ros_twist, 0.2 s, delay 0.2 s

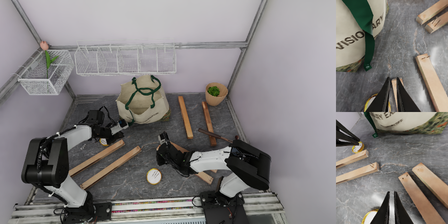R 233 -27 73, 62 44 -65, 34 -90 -28, 11. L 353 179 80, 30 -57 -77, -93 -33 -12, 12. Camera -135 -24 855, 63 -7 -77, -10 -99 2

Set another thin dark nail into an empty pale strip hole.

right_twist: {linear: {x: -0.044, y: 0.017, z: 0.006}, angular: {x: 0.04, y: 0.53, z: -0.44}}
right_gripper: {position: 0.012}
left_twist: {linear: {x: 0.050, y: 0.077, z: -0.015}, angular: {x: 0.63, y: 0.20, z: -0.20}}
left_gripper: {position: 0.012}
